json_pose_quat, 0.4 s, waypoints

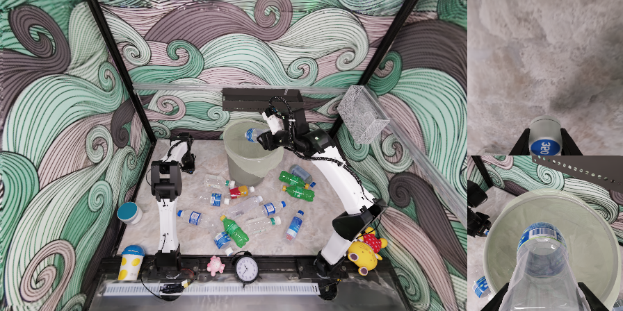R 410 -58 377, 68 43 -59, 53 -85 -1, 59. L 473 298 42, 6 -3 -100, 99 15 6, 29. Camera -142 84 913, 64 -2 -77, 0 -100 2
{"right": {"position": [0.410, -0.058, 0.377], "rotation": [0.126, -0.859, -0.243, -0.433], "gripper": 0.059}, "left": {"position": [0.473, 0.298, 0.042], "rotation": [0.034, 0.653, 0.756, 0.009], "gripper": 0.029}}

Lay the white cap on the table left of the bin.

{"right": {"position": [0.413, -0.059, 0.381], "rotation": [0.123, -0.858, -0.235, -0.440], "gripper": 0.018}, "left": {"position": [0.459, 0.299, 0.024], "rotation": [-0.004, 0.646, 0.763, -0.007], "gripper": 0.000}}
